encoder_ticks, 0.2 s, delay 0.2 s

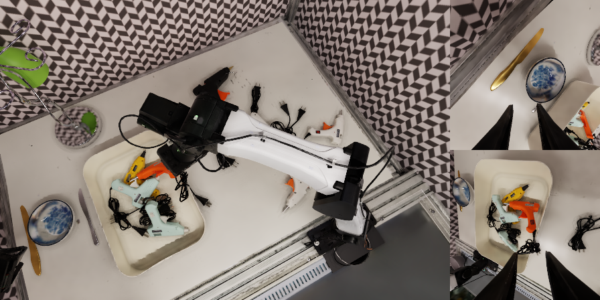R joints 42 121 124 -74 -10 29, 338 37 181, 12 34 -93, 27 -92 -30, 43. L joints 38 97 75 -54 18 -10, 310 481 106, 35 -11 -93, 67 -67 33, 35. Camera 146 5 750, 28 -14 -95, -45 -90 0
2527,3428,3463,1211,1935,2377,43,2479,3157,2896,1429,2255,1929,35

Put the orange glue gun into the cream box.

2527,3425,3466,1219,1933,2378,44,2479,3157,2896,1429,2255,1929,36
